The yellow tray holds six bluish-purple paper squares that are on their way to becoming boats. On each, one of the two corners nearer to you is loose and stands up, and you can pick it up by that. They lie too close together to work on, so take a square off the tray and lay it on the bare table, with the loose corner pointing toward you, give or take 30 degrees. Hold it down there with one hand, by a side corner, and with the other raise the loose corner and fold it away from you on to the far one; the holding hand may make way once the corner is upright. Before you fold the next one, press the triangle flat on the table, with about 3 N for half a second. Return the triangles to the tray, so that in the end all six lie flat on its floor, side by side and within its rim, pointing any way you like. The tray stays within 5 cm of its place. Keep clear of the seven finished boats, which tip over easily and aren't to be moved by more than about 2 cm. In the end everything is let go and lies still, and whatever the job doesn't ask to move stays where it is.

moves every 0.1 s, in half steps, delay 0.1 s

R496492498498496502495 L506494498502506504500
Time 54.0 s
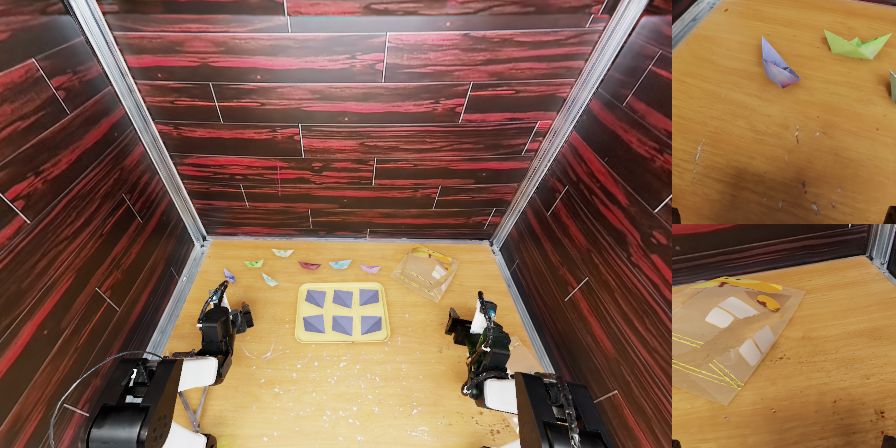C546 R594702352515532594598508482089 L415708362477546586596498526089

R494484496494492502495 L514490495504512506500
R483476485484484507483 L522482493505524514491
R473472476476478509485 L530472492505532522491
R460478466467470514476 L534460494508540528488
R454496459457466516484 L536460494508542532492
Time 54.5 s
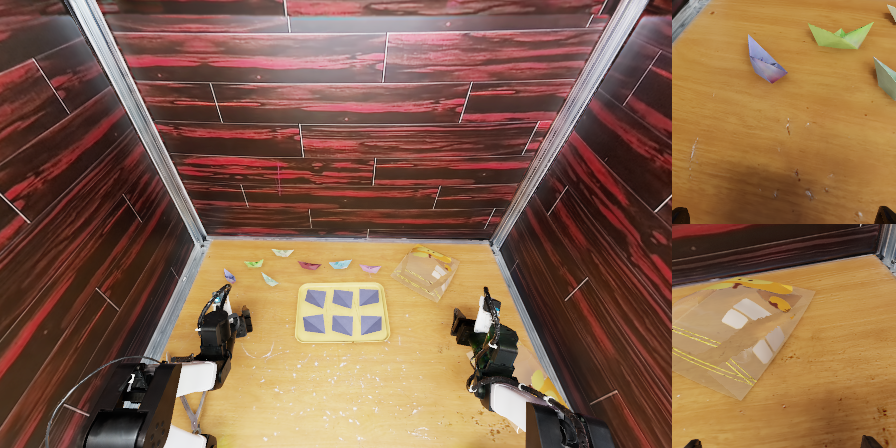C546 R592696350509535593599510487067 L417707360482545588598504518079

R449512449449464519476 L535470490504544534488
R445518443445462521484 L533482486500546536492
R440518439443462523476 L535482484500546536489
R440516437445462523484 L537482484498548536493
R440512435445462523477 L539470490502548536489
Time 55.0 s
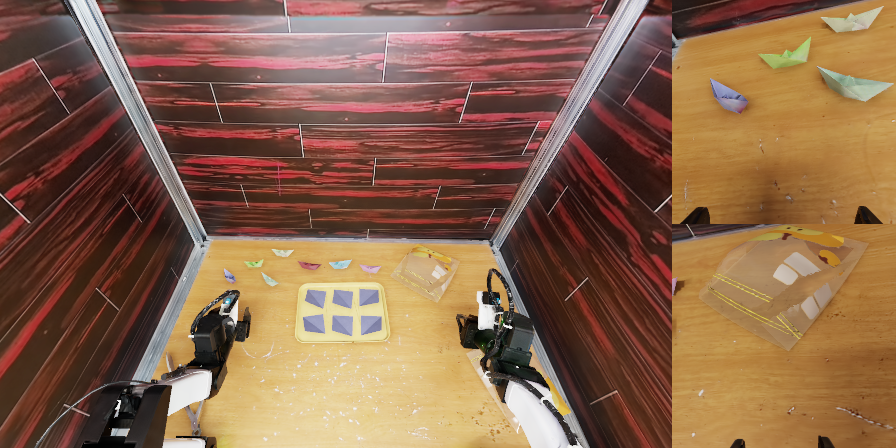C546 R585692344487557581598519502029 L423701358497540592597523493061

R440508433447462523485 L540460496506548536492
R442508433447460525483 L540462496504548536488
R442510433449460527491 L542462496504548536492
R438518429449460527500 L542464494504548536489
R432520430453458527500 L541468490504548534493
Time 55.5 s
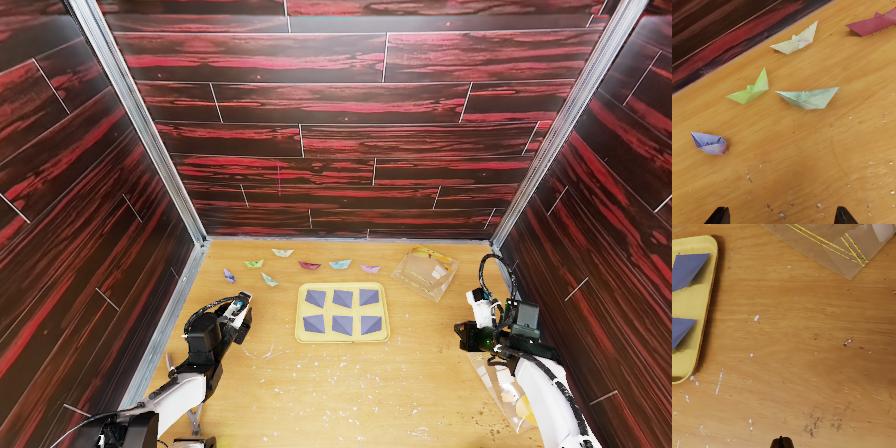C546 R577693335464574557593534514000 L430695357515538591585542469042

R432520430455458525500 L543476486502550534492
R436516432455458525500 L545480483502550534500
R438512433457460524500 L551486481504552536500
R440508435457462526500 L555492477504552534500
R442508435459462526500 L557496475504552534500
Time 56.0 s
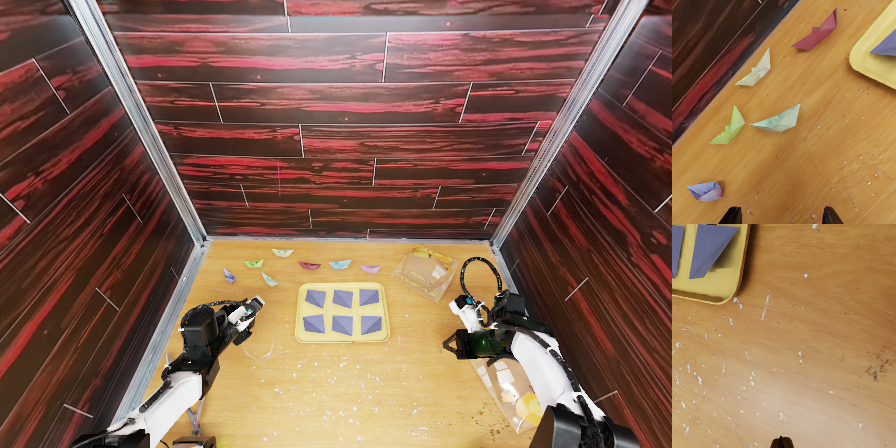C546 R569698326446580526584550522000 L437692355531542585563558449033

R442504435458462528500 L555494477504550534500
R446504435457464526500 L557492477506552534500
R448504433457466524500 L555494477504552534500
R461498442467474520500 L553504475502552532500
R471490456475482517500 L553510473500552532500
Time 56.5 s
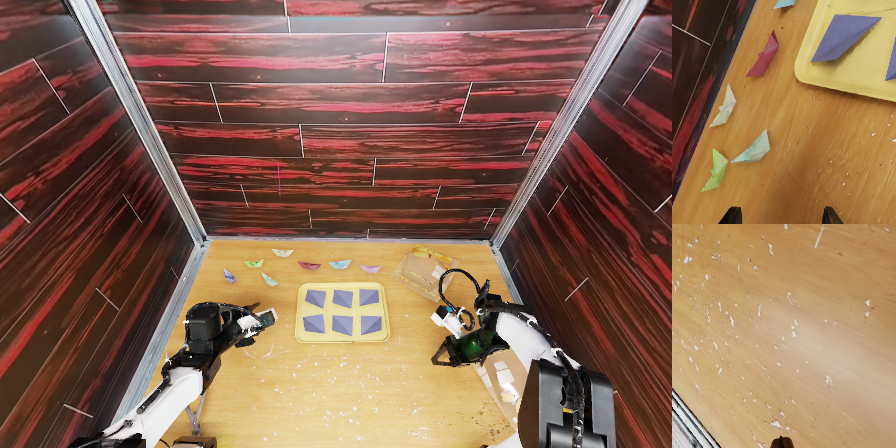C546 R561703318435576495573564524000 L445692352544549576533569436033

R480482471485490513500 L550514471498552532500
R483480479489494511500 L550512469498550532500
R485482483491496511500 L550506469500550532500
R485482485491498511500 L550506469500550530500
R487482485491498511500 L544508469500548532500
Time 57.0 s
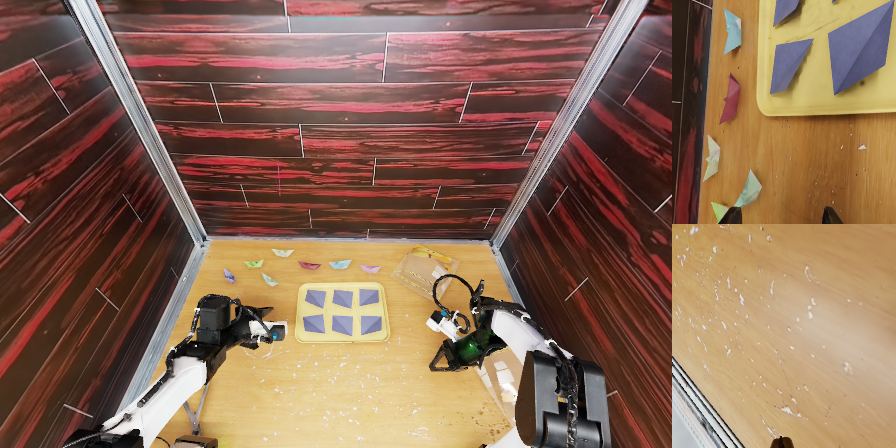C546 R559704315434574488570567525000 L454693349552558563500574433033

R487482485491498511500 L538512470498546534500
R489484487490498509500 L538514468498546534500
R491488488492498506500 L534518470498544534500
R493494490494500502500 L523518475495532526500
R496498494 L517518483497522518500
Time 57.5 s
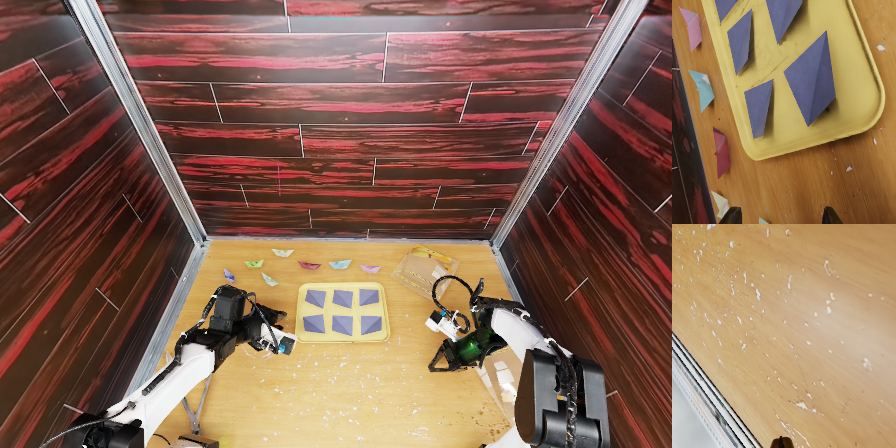C546 R558702314431571485567570523000 L462695345555567549468572438033

L514516491497514512500
L516514497498512508500
L518510501500510506500
L518504503502510504500
L516502505502506502500
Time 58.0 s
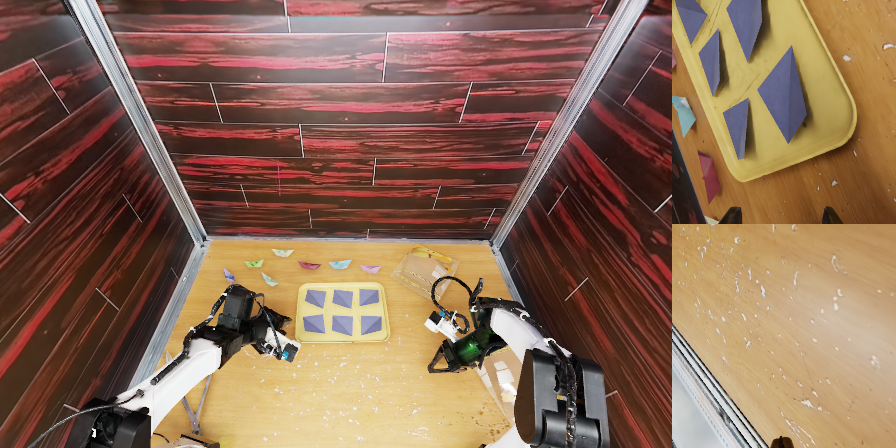C546 R558702313431570484567571523000 L464699344554572544458568440033

L512504507
L510502505
L508500504
L506498502
L506500500
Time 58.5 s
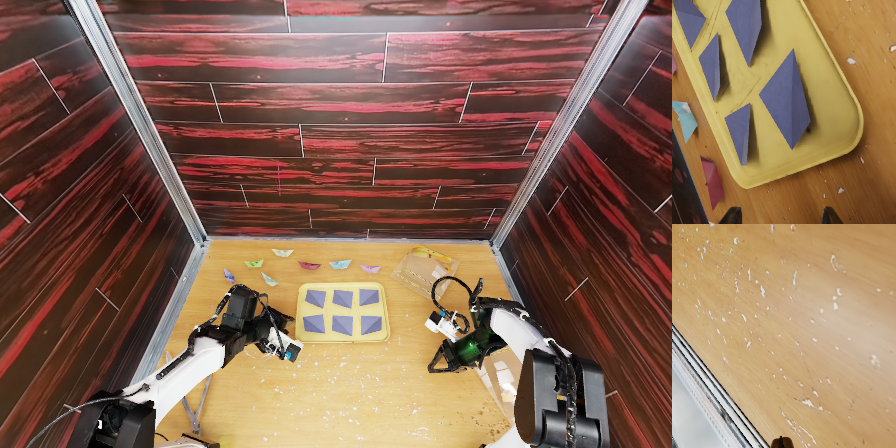C546 R557702313431570484567571522000 L465700345554572544456569442033

L506500498
L504500498
L504498498
hold
hold
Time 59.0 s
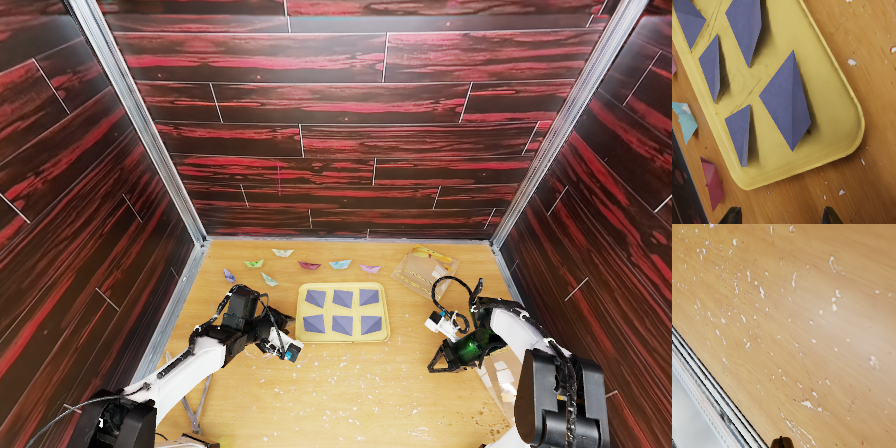C546 R558702313431571484567571522000 L466700345554572544456569442033

hold
hold
hold
hold
hold
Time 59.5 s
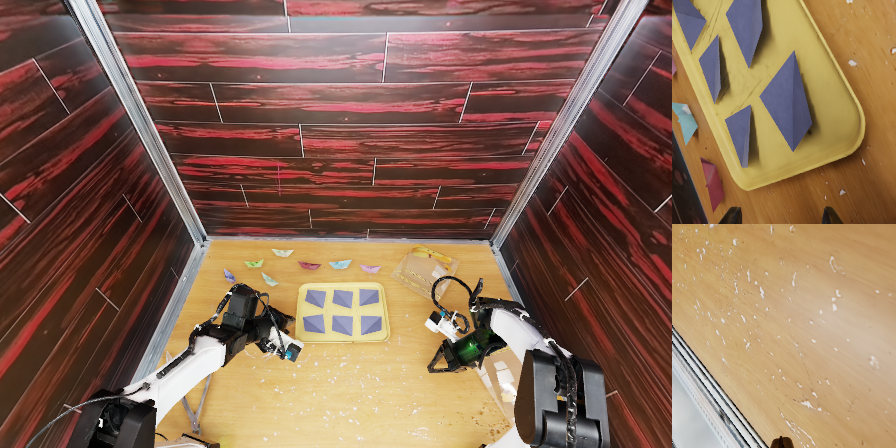C546 R558702313431571484567571522000 L466700345554572543456568442033

hold
hold
L510510501
L518520501
L530534504500502498504
L530542506
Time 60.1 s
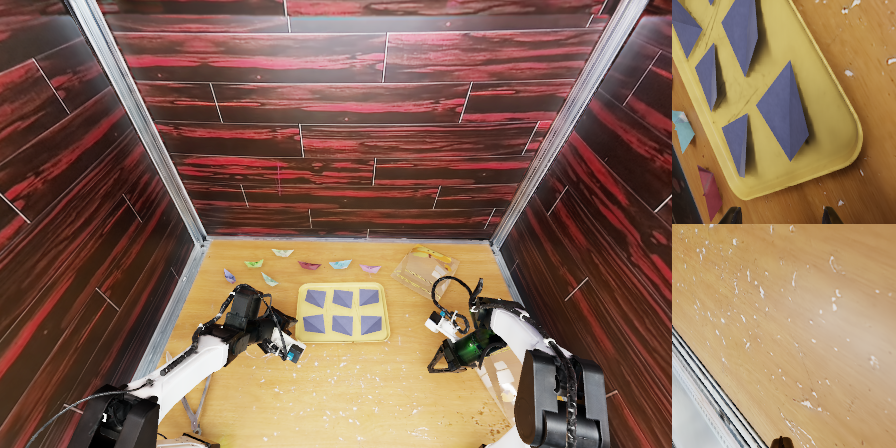C546 R558702313431571484567571522000 L468701344555572542455568442034

L526544507
L514536505502494500500
L511526509504494500500
L507522514504492500500
L507524512504494500500
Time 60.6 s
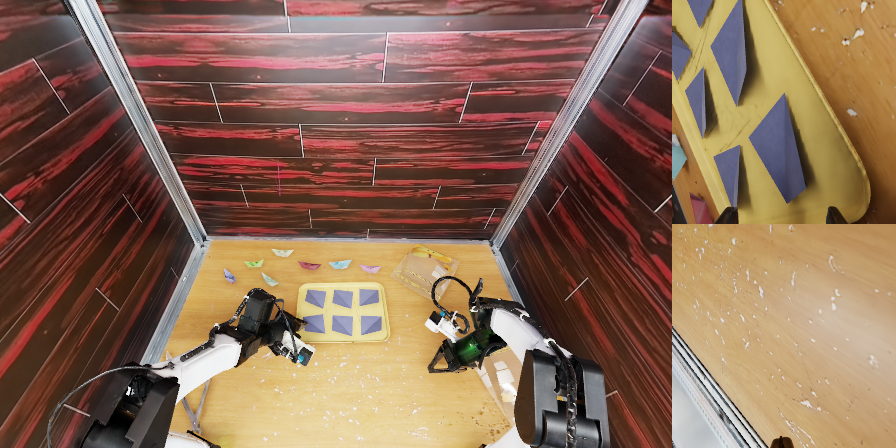C546 R558702313431571484567571522000 L474707345557572540454568443036

L504526508502494500500
L502524506502494500500
L502522506502494500500
L502522506500494502500
L500520506500494502500
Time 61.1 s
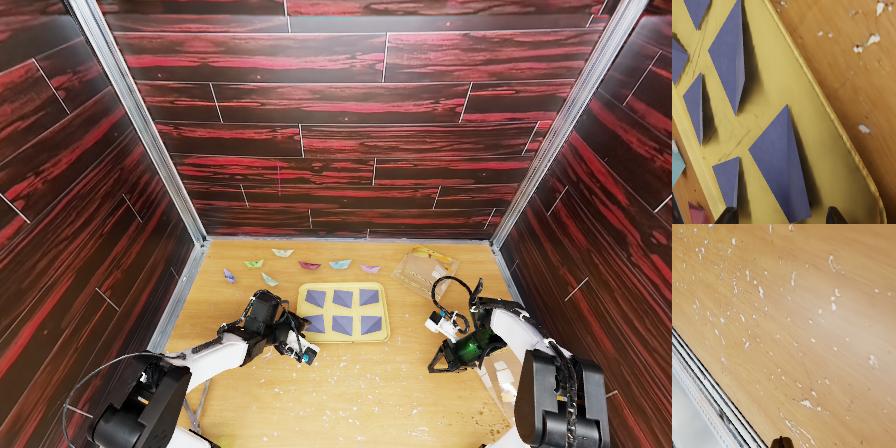C546 R558702313431571484567570522000 L476710347557571541454569444036

L496516504500494502500
L494508504502494500500
L494506504502494500500
L492506502502494500500
L492508500
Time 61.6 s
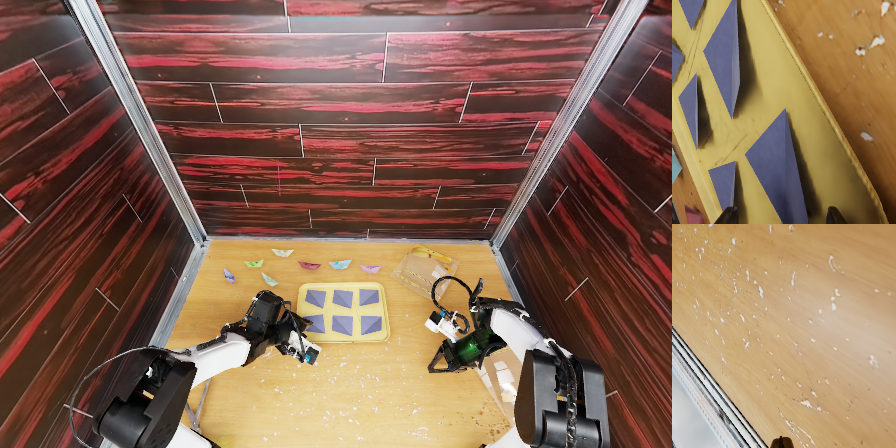C546 R558702313431571484567570522000 L477712347557571541455569444036

L494508496
L496504498
hold
hold
hold
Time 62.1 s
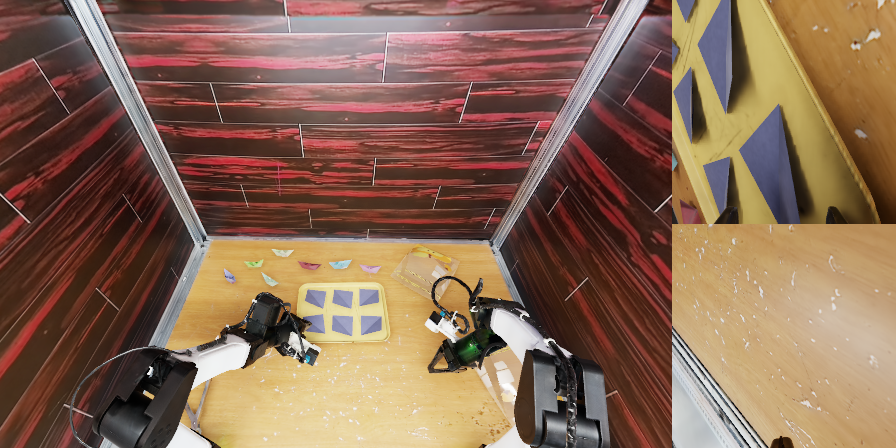C546 R558702313431571484567570522000 L476713347556571542455569443036

L504504508
L509506514
L511506517
L515500521
L518490527
L520488529
L520490529
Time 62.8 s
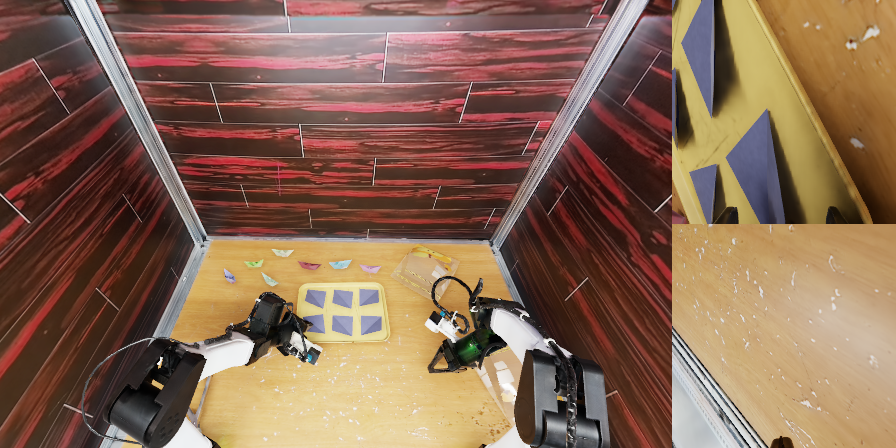C546 R558702313431571484567570522000 L477716348555573541455567441036

L515490521
L513488517
L511486513
L511486511
L511488511504502500468
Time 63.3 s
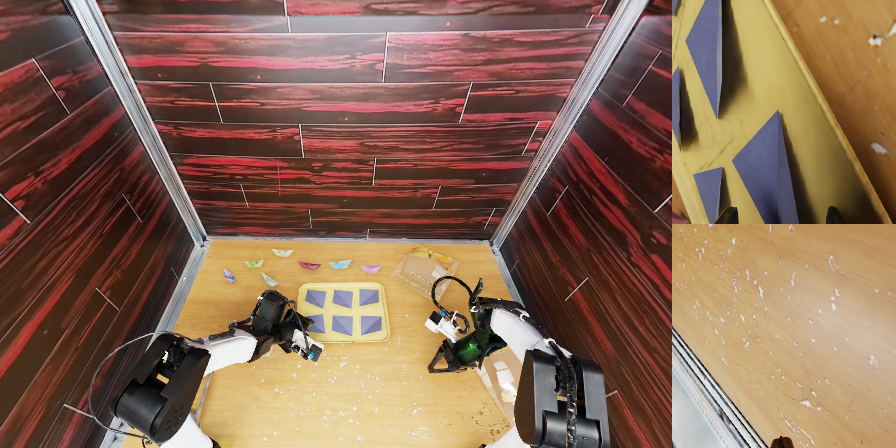C546 R558702313431571484567570522000 L478716350555573542455567441036

L509488512504502500468
L507490510502502500485
L502496504
hold
L500506496
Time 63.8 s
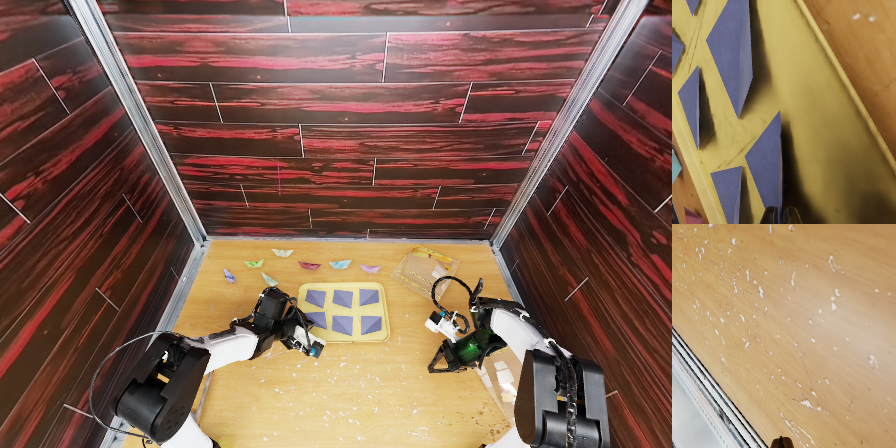C546 R558702313431571484567570522000 L479714352556571543456569443001

L500506496
L500504496
L500500498
hold
hold
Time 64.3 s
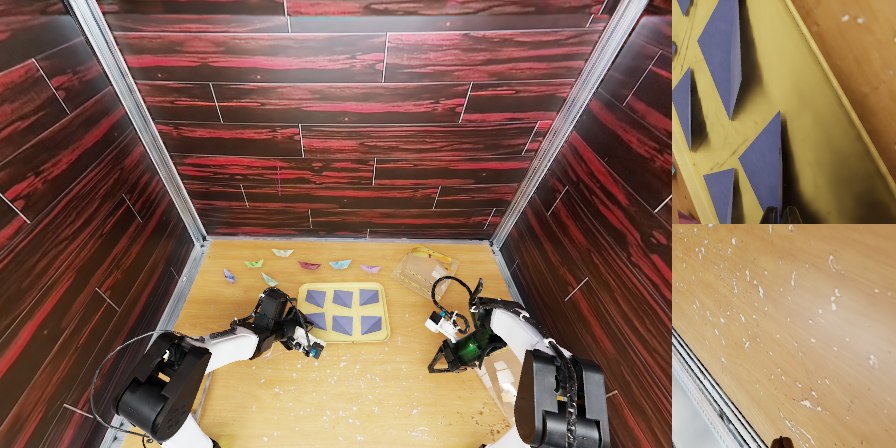C546 R558702313431571484567570522000 L479715352555572542455568442001

hold
R500500500500500500509 L502466504510500495496
L505436510518500491500
L505420512521500489500
L495426482514490493509
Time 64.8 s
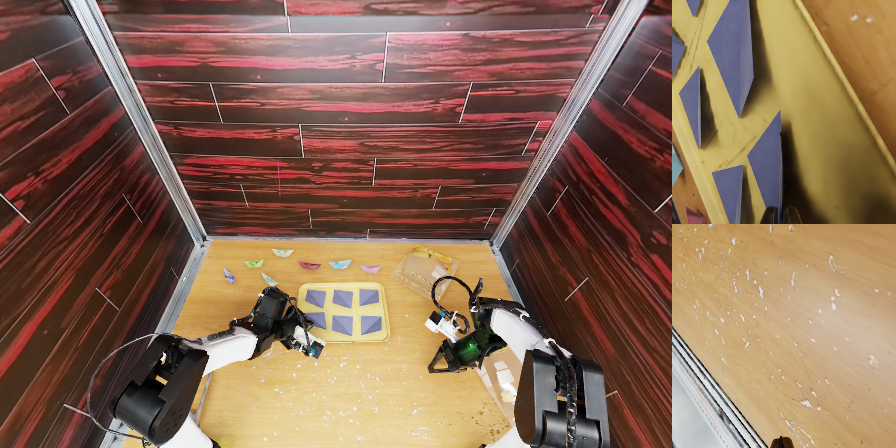C546 R558702313431571484567570522000 L479711352556570544456570445001

L483446449500482500500
L474470435490476503500
R490502505502498500500 L486492425488470505500
R478504509 L500506422488462505500
R477506511 L502514434490466505500
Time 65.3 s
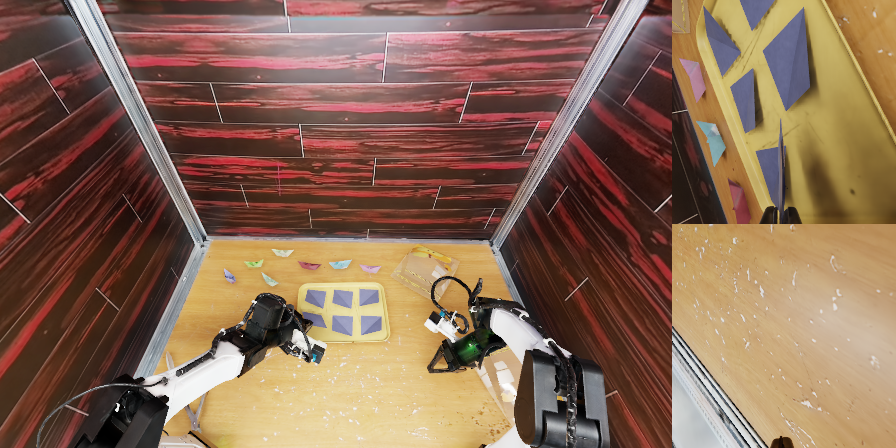C546 R557702313431571484567570523000 L481700343554567551460574445001

R457504514502496500500 L507508444494462500500
R437504516502494502500 L509504451498456500500
R427502516502492502500 L515504451500456498500
R421502521500494504500 L521504449500458498500
R417502525500496504500 L516506457500454498500
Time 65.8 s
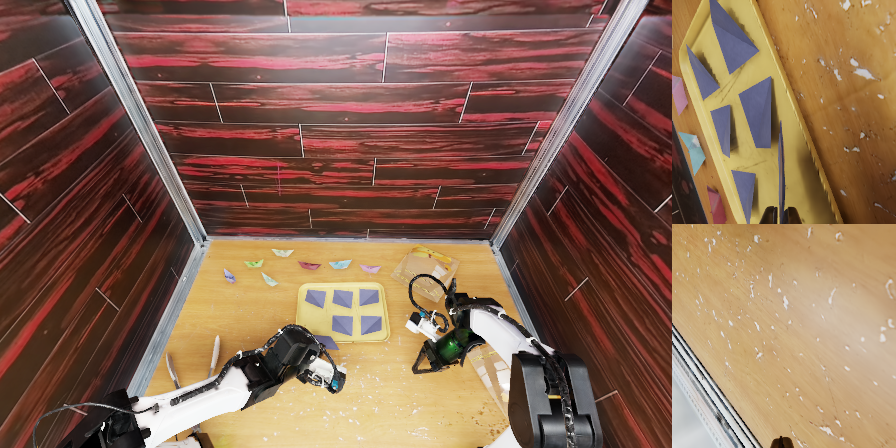C546 R547703313435572478565569531000 L490701328546570555465571439001

R411500527500494504500 L518506459500452500500
R406500531500494506500 L518508457502456500500
R406500535500494506500 L512504461504456496500
R406502533498494506500 L504506462506458496500
R406506529498494506500 L488522461506464498500
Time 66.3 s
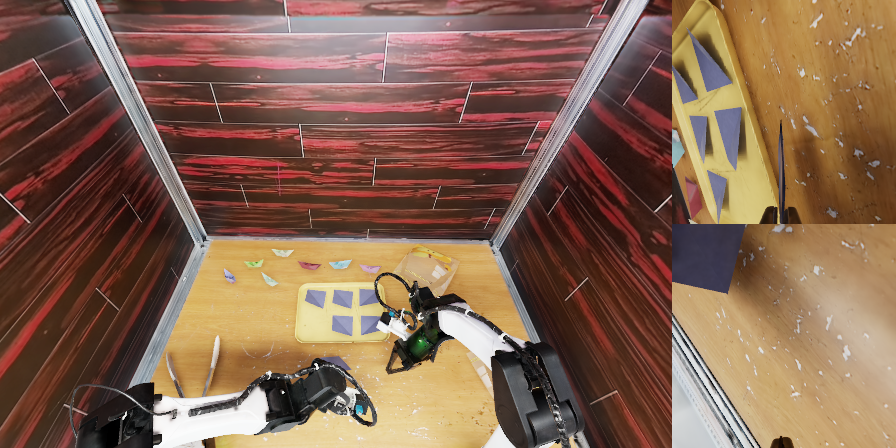C546 R530704314438573470561569539000 L497704315536572560473569433001

R409510525498494506500 L476534461506470498500
R419512523498496504500 L466540466506476500500
R437520518 L467538476506480498500
R453526513498504504500 L475530487506482496500
R464528508496506504500 L486518495506484492500
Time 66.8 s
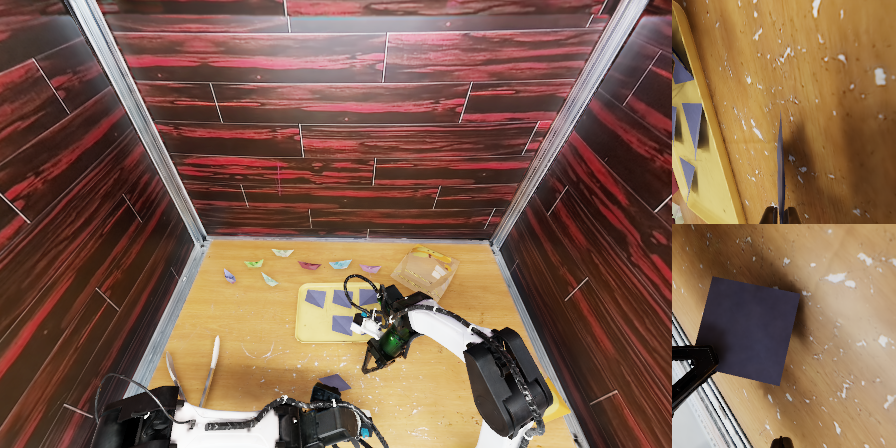C546 R515707314441572465558569544000 L496710305529571564478570432001

R472530504494506502500 L494510498507486490500
R476530499494504502500 L494508500505490490500
R478524499496502504500 L496508502506490492500
R478518501 L498506504506490492500
R482514503 L498504504506492494500
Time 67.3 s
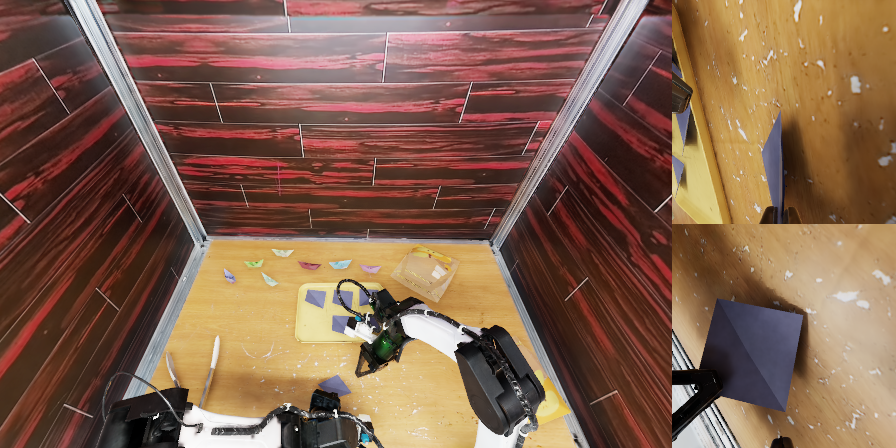C546 R512710313441572465558569544000 L496712303530570565482571432001

R484512505496502504500 L494502506506492494500
R488510507494504502500 L493504510506492494500
R490510505494504502500 L493510512506492496500
R490508507496504502500 L491518515506492496500
R490508507 L489514515506492498500
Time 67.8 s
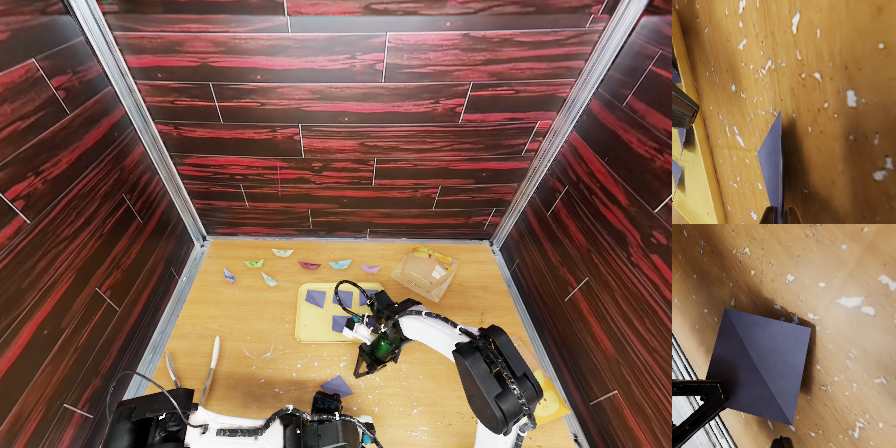C546 R511711313441572465558569543000 L498713302531569565483571432001

R490506505 L489508513506492498500
R492504504 L491500511506494498525
R496500504 L489500511506494498525
L489502513506494498515
L487502513506494498500
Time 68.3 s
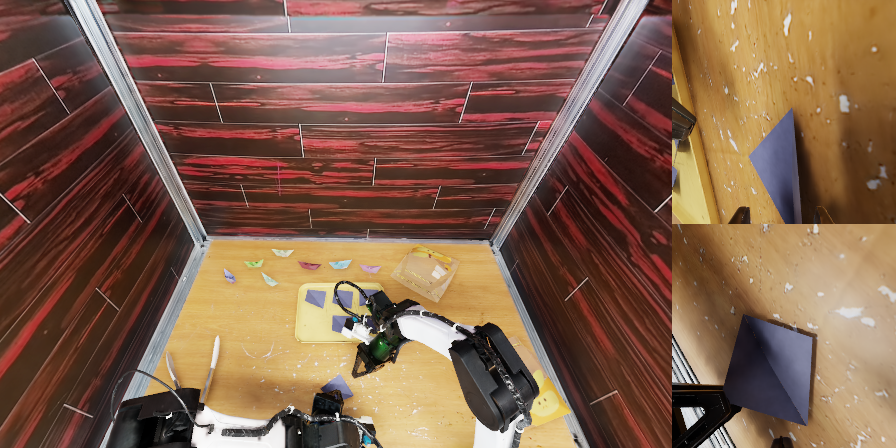C546 R510712314439571464558570542000 L498714302531569565484571432026

L488500509504494500500
L492498508
L496498506
L498498504
hold
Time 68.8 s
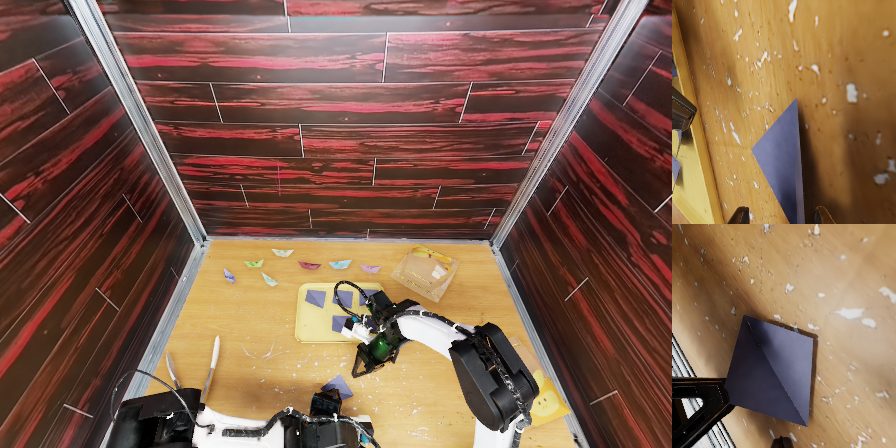C546 R510712314439571464558570542000 L497715303530568567485573433026

hold
hold
hold
hold
R496502498502498502500
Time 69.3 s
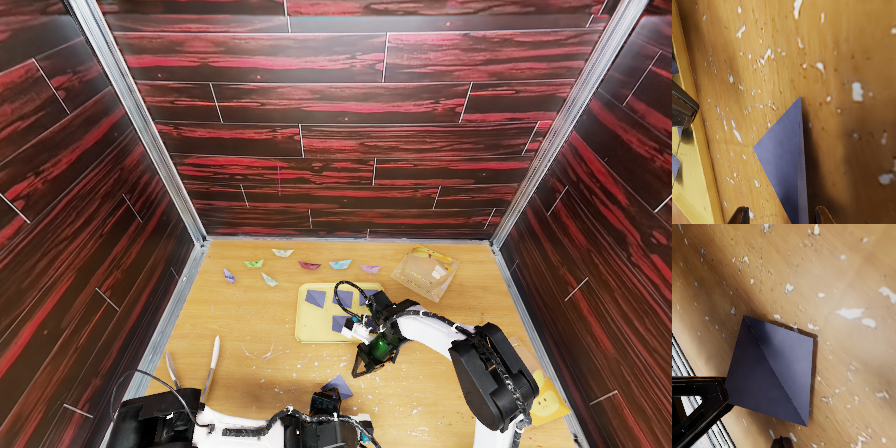C546 R510712314439571464558570542000 L496715304530568568486573433026

R492508496
R490512495504500504500
R487514491
R489518485502500504500
R491512486
R491512488
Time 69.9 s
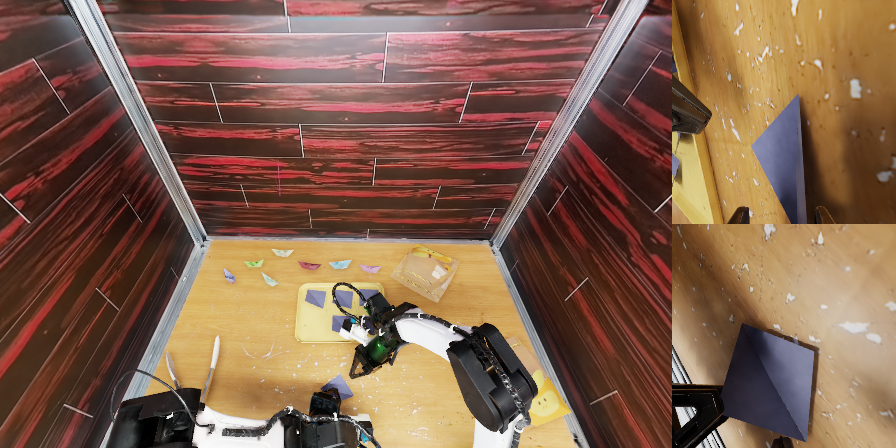C546 R508714314438571466556570544000 L496715304529568567485573433026

R489512489
R489514485
R489518483
R491518482
R493516484
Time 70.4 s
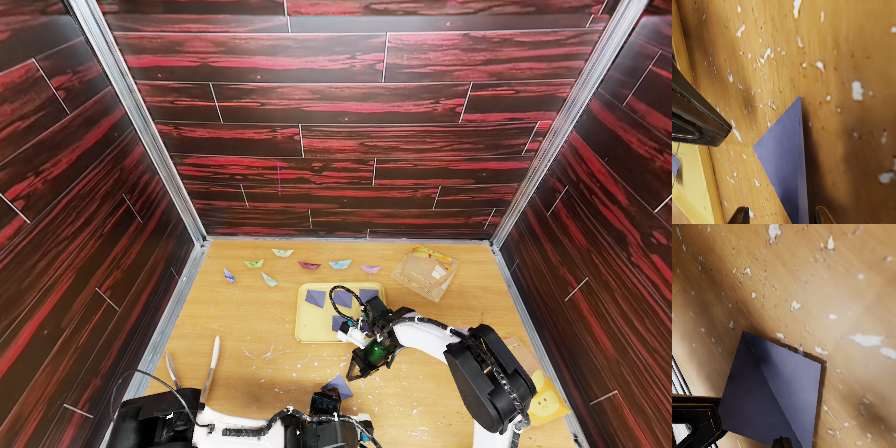C546 R506715313437571467556570545000 L496714304529568567486573433026

R493518484
R493518484
R493518484
R497514486
R499512488
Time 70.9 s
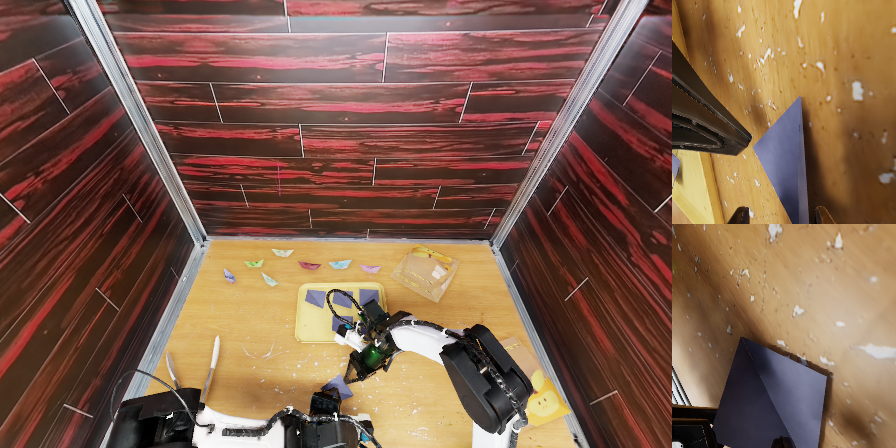C546 R504717311437571467556570544000 L496714304529568567486573433026

R501510488
R501510488
R503508488
R503508488
R503512488496500496500
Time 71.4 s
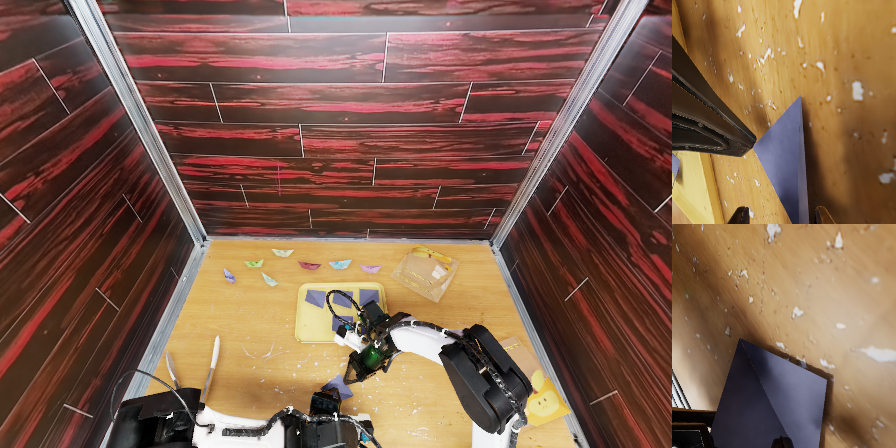C546 R504718311437570467556570544000 L496714304529568567486573433026

R503516490
R502518492496500496500
R504520494494500496500
R502514498
R502512498496500496500
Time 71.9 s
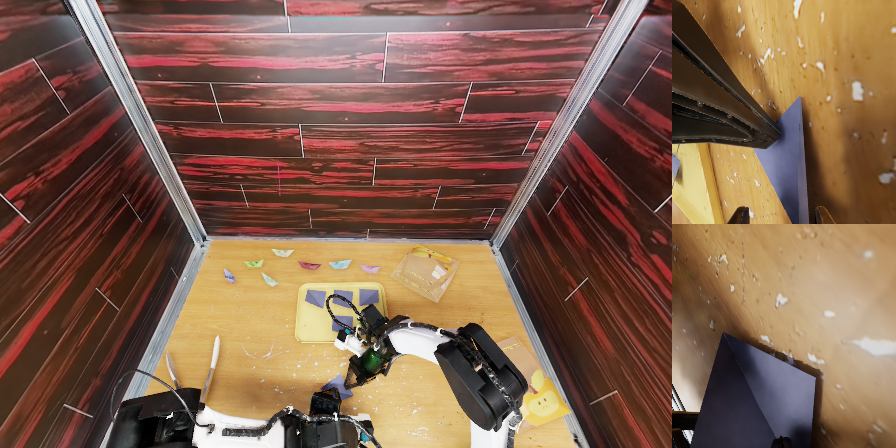C546 R505721309439571464557571542000 L496714304529568567486573433026

R502510498
R504514498498500496500
R506516498496500494500
R506520498496500494500
R500500500500500500500
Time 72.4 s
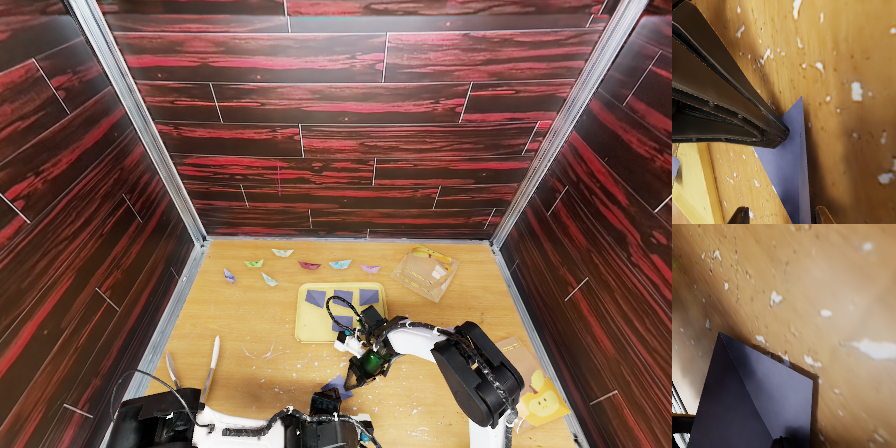C546 R504722309438569463556572540000 L496715304530568567486573433026

R500500500500500500500
hold
hold
R502504502502500498490 L516492505500500496500
R502504502 L535484510500502492500
R502504502 L527480520500502498500
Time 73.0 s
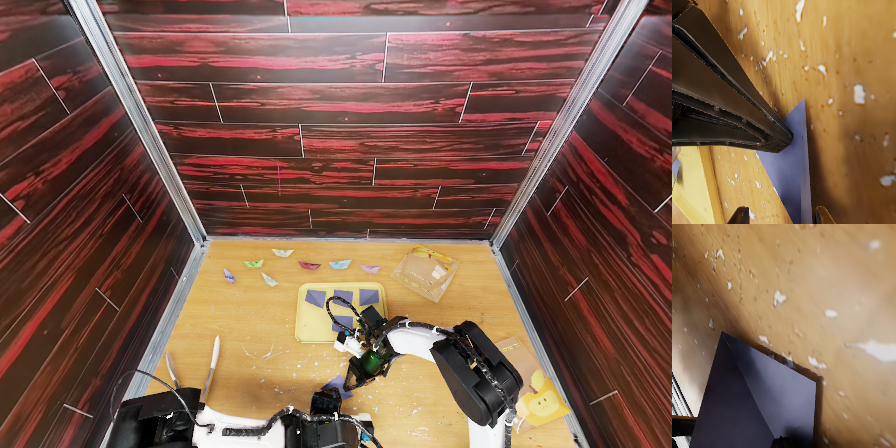C546 R504722308438568462556573540000 L497714304530568567487573433026

R502504502 L510484527498502504500
R502504502 L498492536500502506500
R502504500 L496498540500504506500
R502504500 L500498528502504504500
R502504500 L505498516502506502500
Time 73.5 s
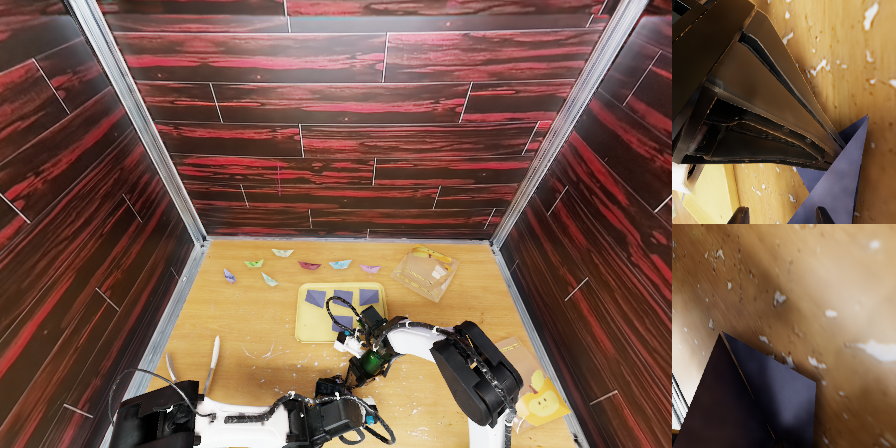C546 R504722309437568462556573540000 L499711311529568567488572432026

R504504498 L506496508
R504504498 L506496506
R504504498 L504496506
R504504498 L504496504
R507480510504504502500 L504496504
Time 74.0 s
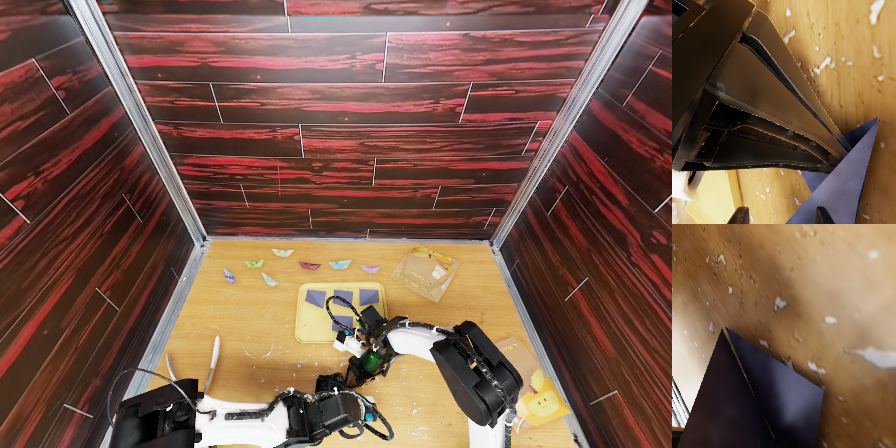C546 R504722309437568463556573540000 L499712312529569566485572432026

R511454523508508506500 L504496504
R532436532508504506500 L498506504502500500500
R546420537504500506500 L492520502
R554410541502496508500 L484532499498500506500
R536424530505494510500 L480534495498500508500
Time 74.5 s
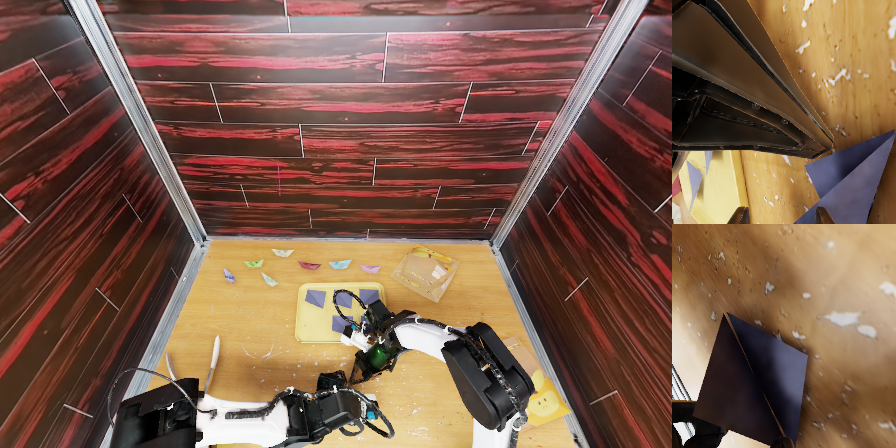C546 R509717312438570465558571539000 L500711313531567567487573433026

R545442521502492506500 L482532499498500508508
R559456521500492504500 L490526503498500506508
R570460528500492502500 L492526504
R556468527500494502500 L492524500
R547474517498494504500 L494520500
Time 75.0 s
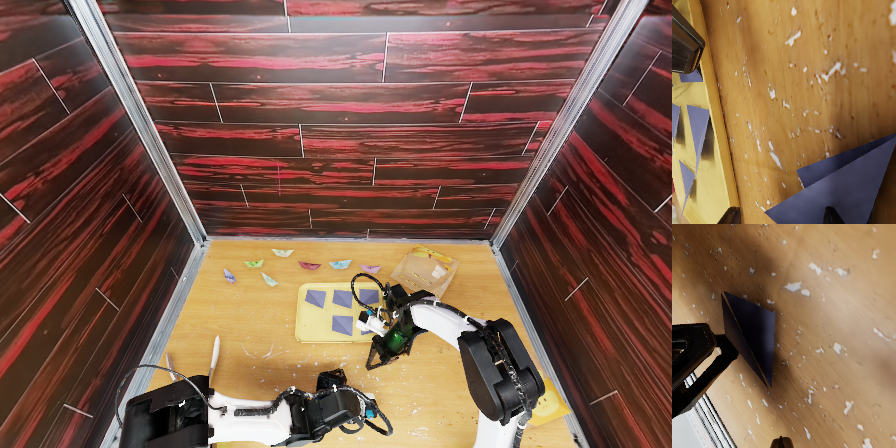C546 R521710319439571465559570540000 L500714314530567568487573433034

R539474512498494506500 L494518498
R535472516498494508500 L494520498
R531470522500496508500 L494520498
R523472519500496508500 L496518496
R519474513500496508500 L494518496
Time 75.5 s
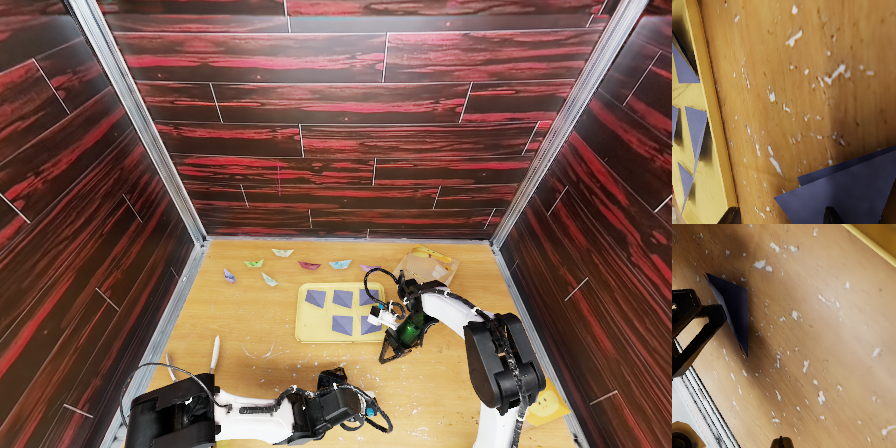C546 R529709322441571463559570540000 L500715316530567568487574434034

R517476511500498508500 L496516494496502502500
R513478511500500508500 L496516494
R511480511498500508500 L496518496
R511482513498500508500 L496522496
R511484513498500508500 L496524496498502504500
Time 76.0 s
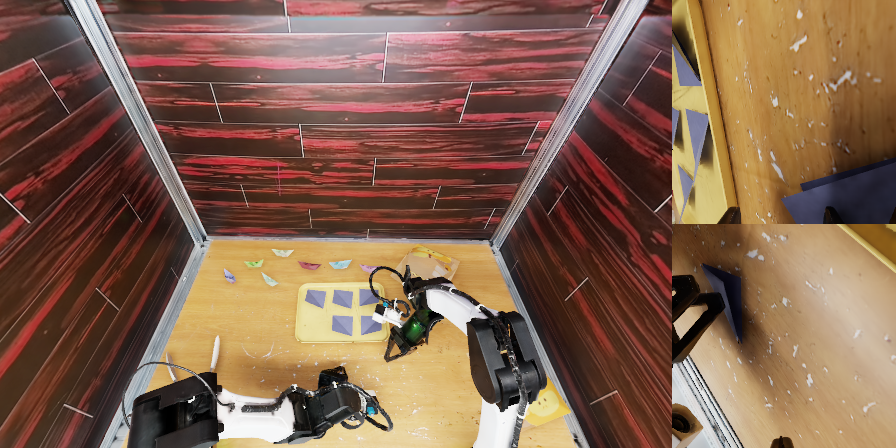C546 R532708322441571462558570541000 L501715316530567568487574434034

R507484512498500508500 L496520494
R503482510500500508500 L496516494
R498480508500500508500 L492514492
R498480508500502508500 L490516493
R499480510500502508500 L490516493496502504500
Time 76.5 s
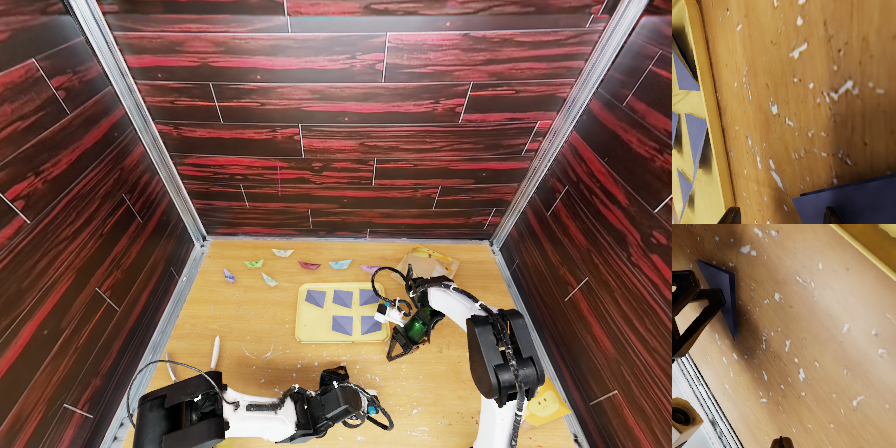C546 R534708323441571461558571540000 L502716317531566569488574434034

R499480510500502508500 L488516493496502506500
R496482508500502508500 L490516493496502506500
R494488502500502508500 L492514494
R494492500498502506500 L492512494
R494494500 L492512494
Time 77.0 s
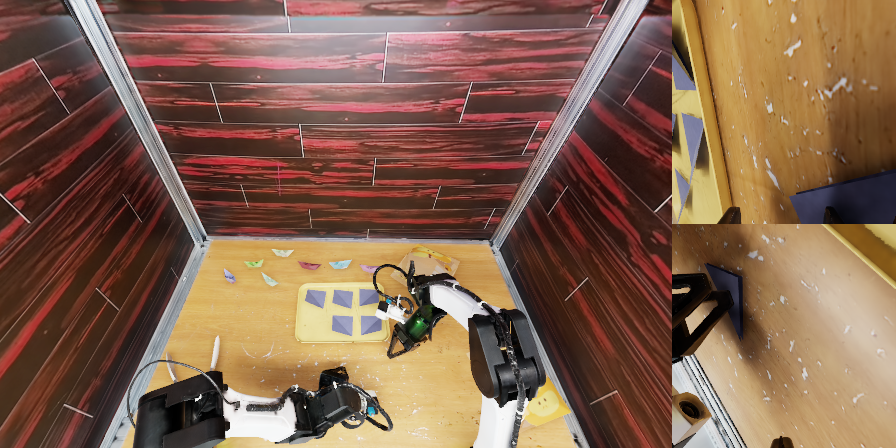C546 R534707324439570462557572541000 L501717316531566568487574434034

R498496500 L492510494
L492510494
L492510496
L492510496
L492508496
